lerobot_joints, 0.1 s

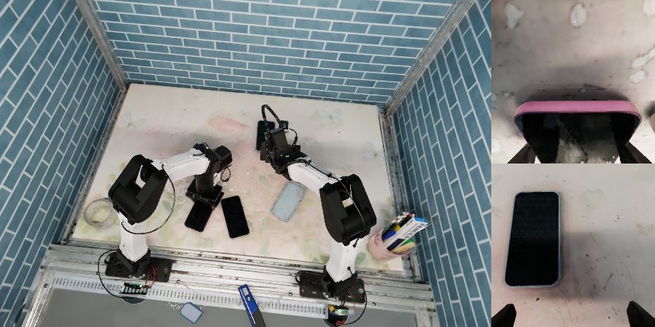R joints 30 110 70 -10 21 22, 449 -115 72, 69 -2 -72, 0 -100 2, 93. L joints -33 112 72 -63 4 -17, 232 132 16, -23 6 -97, -28 -96 0, 71. Camera -128 -24 988, 48 3 -88, 10 -100 2
{"right_j1.pos": 30.3, "right_j2.pos": 110.0, "right_j3.pos": 70.0, "right_j4.pos": -10.2, "right_j5.pos": 20.9, "right_j6.pos": 22.0, "right_grip.pos": 99, "left_j1.pos": -33.4, "left_j2.pos": 111.7, "left_j3.pos": 72.2, "left_j4.pos": -63.2, "left_j5.pos": 4.3, "left_j6.pos": -17.5, "left_grip.pos": 76}

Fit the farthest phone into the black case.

{"right_j1.pos": 30.3, "right_j2.pos": 110.0, "right_j3.pos": 70.0, "right_j4.pos": -10.2, "right_j5.pos": 20.9, "right_j6.pos": 22.0, "right_grip.pos": 100, "left_j1.pos": -33.1, "left_j2.pos": 108.6, "left_j3.pos": 77.2, "left_j4.pos": -74.4, "left_j5.pos": 4.3, "left_j6.pos": -17.2, "left_grip.pos": 65}
